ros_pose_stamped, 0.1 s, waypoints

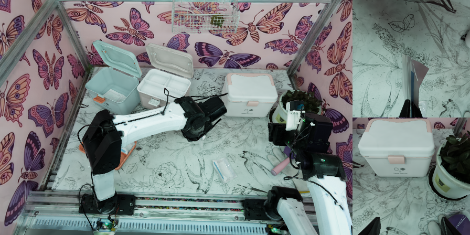R 242 -312 211, 82 0 -57, 1 -100 0, 70. L 253 -23 144, 38 -11 -92, 47 -84 29, 1. Camera -161 37 842, 56 3 -83, 4 -100 -1
right_pose: {position: {x: 0.2422, y: -0.3122, z: 0.2111}, orientation: {x: -0.885, y: -0.003, z: -0.465, w: 0.001}}
right_gripper: {position: 0.0695}
left_pose: {position: {x: 0.2530, y: -0.0232, z: 0.1442}, orientation: {x: 0.943, y: 0.265, z: 0.170, w: 0.104}}
left_gripper: {position: 0.0009}

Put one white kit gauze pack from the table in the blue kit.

right_pose: {position: {x: 0.2425, y: -0.3118, z: 0.2104}, orientation: {x: -0.884, y: -0.003, z: -0.467, w: 0.002}}
right_gripper: {position: 0.0697}
left_pose: {position: {x: 0.2586, y: 0.0172, z: 0.1644}, orientation: {x: 0.947, y: 0.253, z: 0.171, w: 0.100}}
left_gripper: {position: 0.0000}
